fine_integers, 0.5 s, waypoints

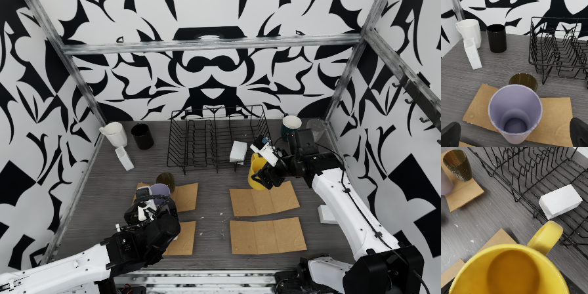R 303 -194 225, 46 52 -72, 74 -67 -1, 79. L 239 159 192, 93 13 -34, 13 -99 -1, 95. Camera -101 -44 868, 62 -3 -78, -9 -100 -3
30287,-19380,22499,-24315,-10822,-9691,7877,23887,15867,19249,-25062,-1588,-17502,9469

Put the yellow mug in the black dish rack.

49387,-20922,25431,-27045,-5877,-11479,6830,23889,15862,19254,-25056,-1590,-17503,9469
